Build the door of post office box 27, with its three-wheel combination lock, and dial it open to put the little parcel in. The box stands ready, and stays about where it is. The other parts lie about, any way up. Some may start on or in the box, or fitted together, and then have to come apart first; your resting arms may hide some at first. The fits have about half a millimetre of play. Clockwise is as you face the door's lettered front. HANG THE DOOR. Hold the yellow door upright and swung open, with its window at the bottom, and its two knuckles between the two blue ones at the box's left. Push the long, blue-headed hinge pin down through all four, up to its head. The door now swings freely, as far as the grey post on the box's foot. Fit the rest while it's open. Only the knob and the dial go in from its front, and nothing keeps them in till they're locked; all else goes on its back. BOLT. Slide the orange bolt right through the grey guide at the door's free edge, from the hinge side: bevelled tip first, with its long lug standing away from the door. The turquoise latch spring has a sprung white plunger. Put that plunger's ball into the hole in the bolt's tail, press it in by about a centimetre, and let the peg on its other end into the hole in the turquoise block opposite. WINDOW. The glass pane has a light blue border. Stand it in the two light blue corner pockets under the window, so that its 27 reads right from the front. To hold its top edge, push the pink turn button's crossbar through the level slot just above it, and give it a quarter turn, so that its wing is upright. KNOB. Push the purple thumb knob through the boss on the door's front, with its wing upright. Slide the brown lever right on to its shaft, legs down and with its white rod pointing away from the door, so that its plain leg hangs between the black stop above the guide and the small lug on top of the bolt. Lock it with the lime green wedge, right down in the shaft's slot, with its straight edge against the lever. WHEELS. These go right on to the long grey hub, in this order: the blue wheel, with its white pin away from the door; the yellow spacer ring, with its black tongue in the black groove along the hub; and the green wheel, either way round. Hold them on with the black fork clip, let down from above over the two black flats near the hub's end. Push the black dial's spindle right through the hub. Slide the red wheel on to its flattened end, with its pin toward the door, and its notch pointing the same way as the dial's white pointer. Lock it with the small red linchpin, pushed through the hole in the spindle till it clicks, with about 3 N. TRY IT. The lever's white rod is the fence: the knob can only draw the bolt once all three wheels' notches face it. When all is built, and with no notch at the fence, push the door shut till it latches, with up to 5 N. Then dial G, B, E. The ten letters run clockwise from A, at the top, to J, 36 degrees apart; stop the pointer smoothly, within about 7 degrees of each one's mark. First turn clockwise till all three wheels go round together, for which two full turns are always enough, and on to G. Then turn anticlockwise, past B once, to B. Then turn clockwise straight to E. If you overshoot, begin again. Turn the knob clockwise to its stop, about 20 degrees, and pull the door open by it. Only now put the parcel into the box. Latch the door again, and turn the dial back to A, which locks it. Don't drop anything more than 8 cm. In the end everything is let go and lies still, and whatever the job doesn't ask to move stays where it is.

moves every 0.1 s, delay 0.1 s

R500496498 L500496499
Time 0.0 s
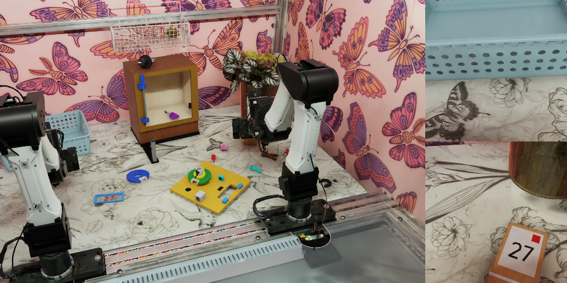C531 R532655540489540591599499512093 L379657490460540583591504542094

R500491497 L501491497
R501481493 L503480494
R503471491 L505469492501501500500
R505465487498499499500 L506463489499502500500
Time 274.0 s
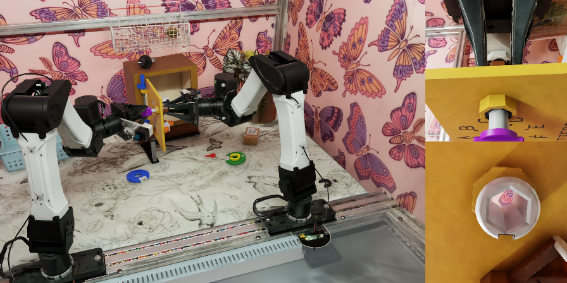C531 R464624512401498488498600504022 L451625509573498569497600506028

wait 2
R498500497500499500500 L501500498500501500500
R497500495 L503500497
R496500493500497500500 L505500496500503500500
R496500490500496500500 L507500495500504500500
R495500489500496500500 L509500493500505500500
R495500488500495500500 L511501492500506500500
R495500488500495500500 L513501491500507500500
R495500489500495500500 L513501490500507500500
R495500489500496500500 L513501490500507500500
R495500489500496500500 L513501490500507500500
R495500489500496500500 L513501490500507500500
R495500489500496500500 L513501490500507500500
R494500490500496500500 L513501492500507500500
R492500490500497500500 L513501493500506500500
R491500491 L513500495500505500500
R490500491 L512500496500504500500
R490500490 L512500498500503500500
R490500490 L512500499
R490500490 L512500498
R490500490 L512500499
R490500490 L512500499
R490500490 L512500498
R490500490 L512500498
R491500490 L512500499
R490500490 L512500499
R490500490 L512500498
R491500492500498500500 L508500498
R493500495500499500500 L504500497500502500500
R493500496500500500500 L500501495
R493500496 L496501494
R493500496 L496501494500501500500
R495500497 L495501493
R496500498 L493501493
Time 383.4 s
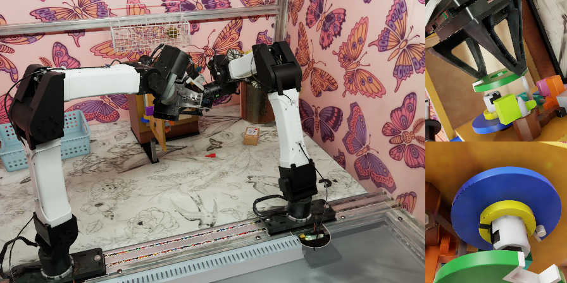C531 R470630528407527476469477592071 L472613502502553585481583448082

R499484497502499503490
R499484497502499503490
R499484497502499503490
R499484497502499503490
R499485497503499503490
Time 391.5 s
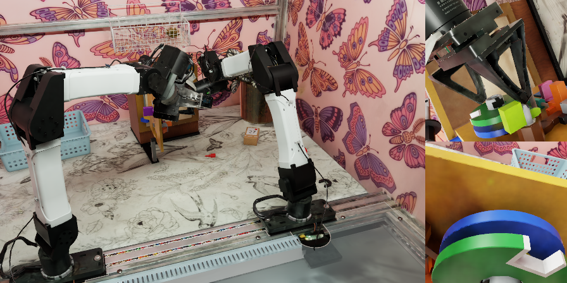C531 R464628526408529474466476591081 L472613502502553585481583448082

R531483499495503501471
R533484495492506500471
R533487487489510499483
R532493484485513497500
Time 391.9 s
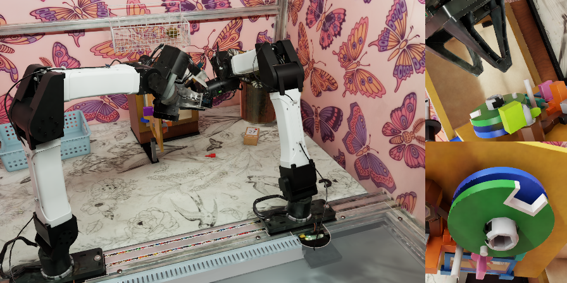C531 R474628528407530478472480594053 L472613502502553585481583448082

R530498485483516496500
R528500491483518495500
R529502493483520495500
R529502495483520494500
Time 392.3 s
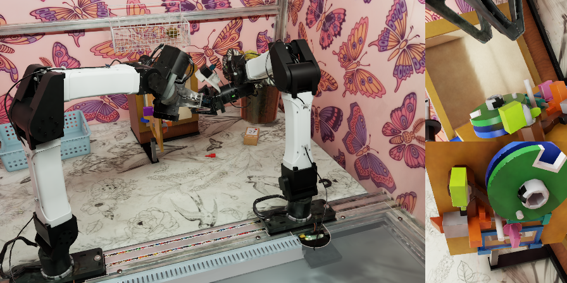C531 R484629521406532487486498599052 L472613502502553585481583448082

R529503495483521494500
R529504495483521494500
R530506493483521494500
R530507493483521494500
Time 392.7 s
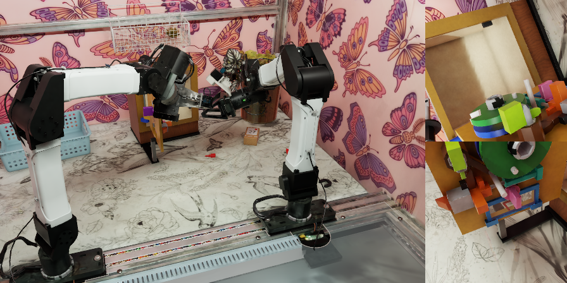C531 R494632518407537500507516599052 L472613502502553585481583448082

R530507494483521493500
R531508493482521493500
R531509491481521493500
R532512489480521493500
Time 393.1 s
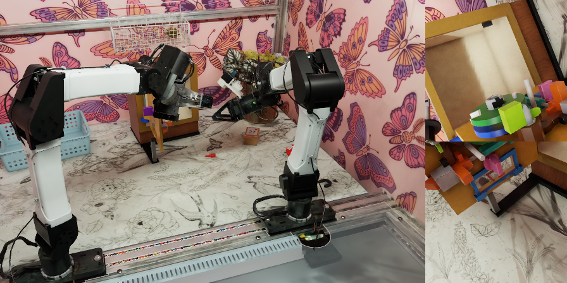C531 R504635515411544513528529592052 L472613502502553585481583448082

R532513487479521493500
R533514487479521493500
R533514486479520493500
R533515485479520493500
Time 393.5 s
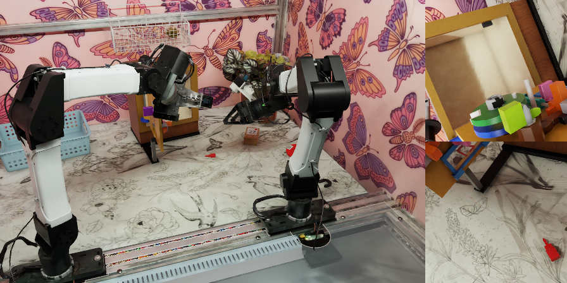C531 R513638512418553523548541577052 L472613502502553585481583448082

R532515483478520493500
R532516482478520493500
R532516482478521493500
R533516482478521493500
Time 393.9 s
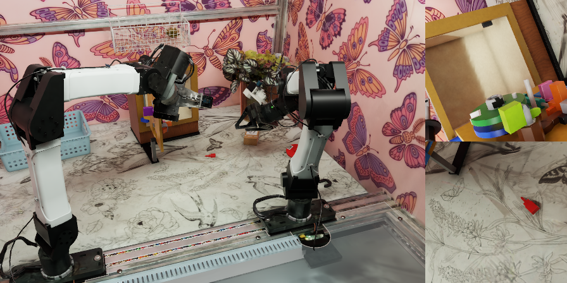C531 R523642509427563528565550557052 L472613502502553585481583448082

R533516481478521493500
R533515480479520493500
R532515480479520493500
R532515479479520493500
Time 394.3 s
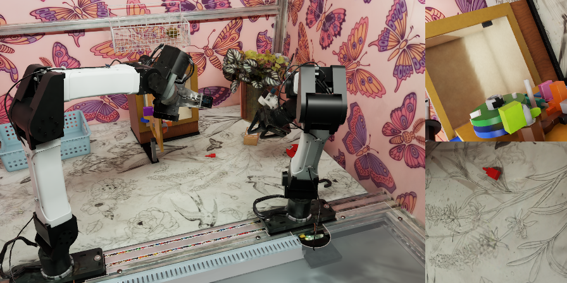C531 R534646506438573530578553532052 L472613502502553585481583448082

R532515479479520493500
R532514479479520493500
R532513479479520492500
R532513480479520492500
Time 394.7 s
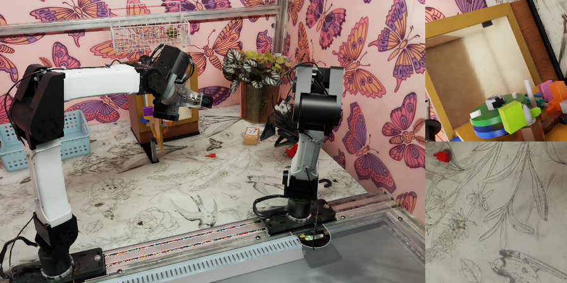C531 R544650502449582527586551506052 L472613502502553585481583448082

R532512481479520493500
R533511482479520493500
R533509483480520493500
R533508484481520492500
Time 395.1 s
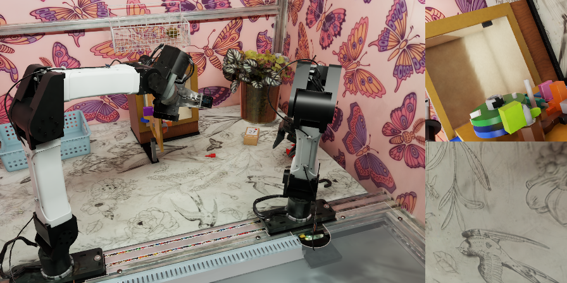C531 R554655497460589520587544479052 L472613502502553585481583448082

R533508483481520492500
R534508483480520492500
R534507483480520492500
R534507483480520492500
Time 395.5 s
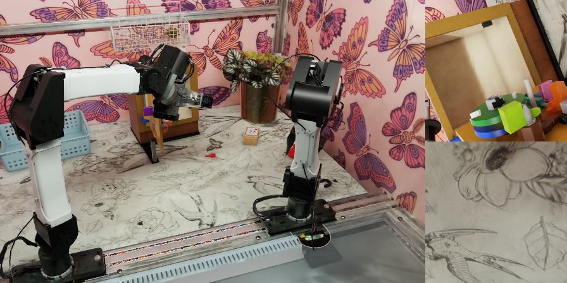C531 R564659493469595510583532455052 L472613502502553585481583448082

R532506483481519492500
R529505483483518493500
R521502487487513494500
R517501488488511495500
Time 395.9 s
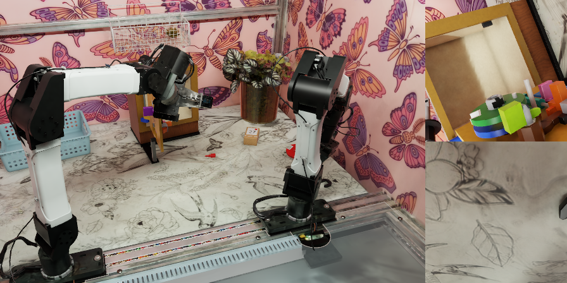C531 R573663489477597500575518436052 L472613502502553585481583448082

R515500489489509496500
R515500490489509497500
R511498491491508497500
R509498492492507498500
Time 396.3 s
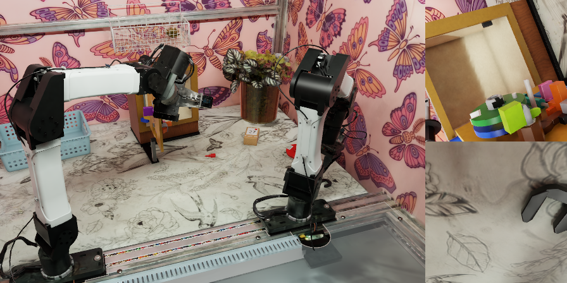C531 R577664487479598494569510429052 L472613502502553585481583448082

R509497492493506498500
R510498492492506498500
R508498492493505498500
R506497493493505499500
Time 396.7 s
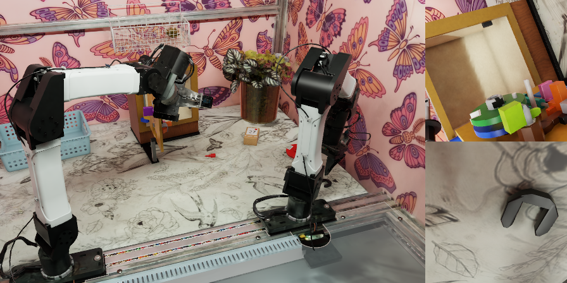C531 R580665486481598491566506425052 L472613502502553585481583448082

R506497493493505499500
R505496494494504499500
R503496494495503500500
R502495494496502500500
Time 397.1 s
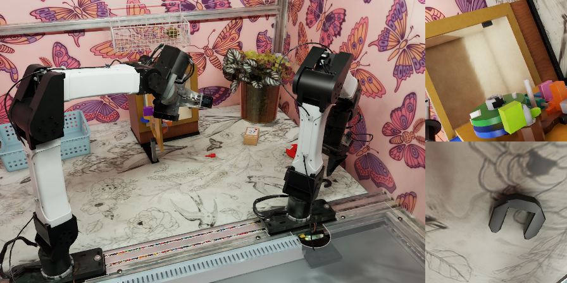C531 R581666485482598489563503423052 L472613502502553585481583448082

R501495495496502500500
R500495495496501500500
R500495495496501500500
R500496496497501500500
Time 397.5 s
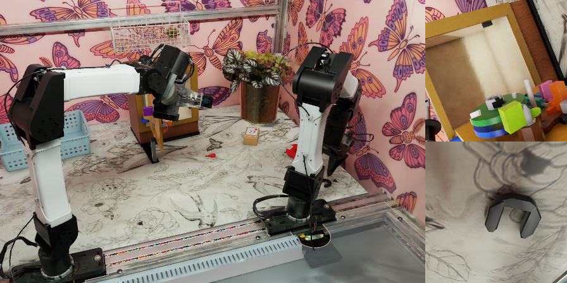C531 R582665485482598488562501422052 L472613502502553585481583448082

R499498496
R499499497
hold
hold
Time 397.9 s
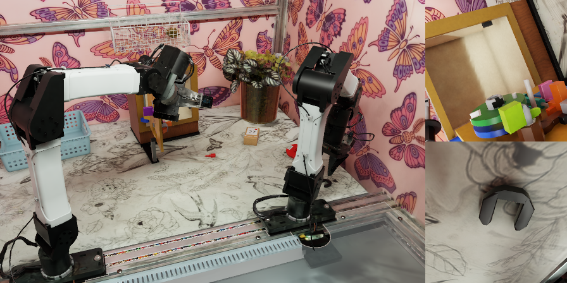C531 R582664484482597486562500421052 L472613502502553585481583448082

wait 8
R502502502
R503505502
R505510504
R507514505501501500500
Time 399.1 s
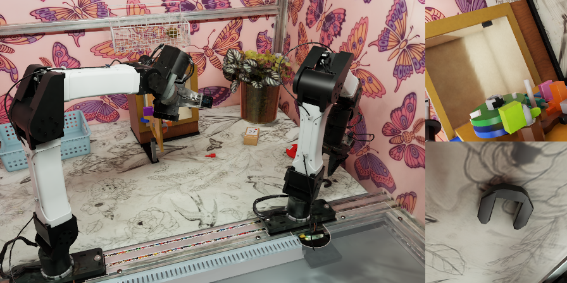C531 R582665484482597485562500421052 L472613502502553585481583448082

R509519506501502500500
R510521506
R507518505
R505517503502500499500
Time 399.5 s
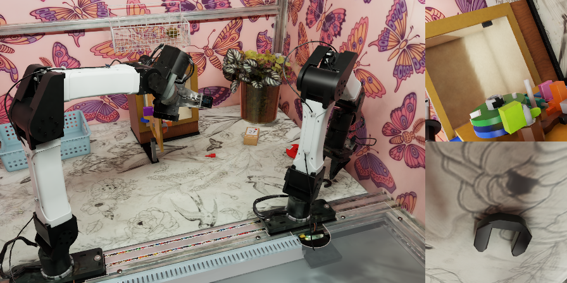C531 R584669485481597485560500420052 L472613502502553585481583448082

R503515501
R502515500
R502514500500500500500
R501514499
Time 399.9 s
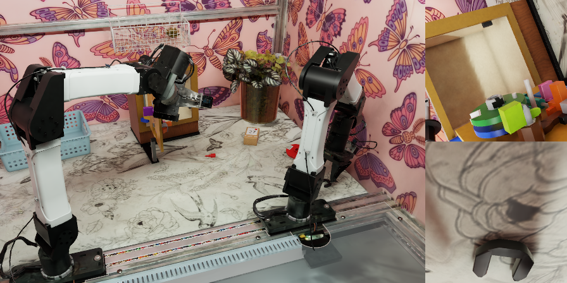C531 R586672487482597487559500419052 L472613502502553585481583448082

R501514498
R500513497
R500511497
R500510497
